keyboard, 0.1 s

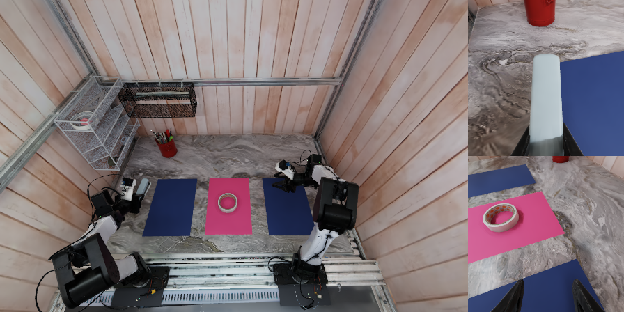R 185 785 502, -81 51 28, 33 1 94, 53. L -444 806 438, 14 58 80, 98 1 -18, 28. Camera 890, -1 77 64, 100 1 0

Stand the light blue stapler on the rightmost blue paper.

L> x28
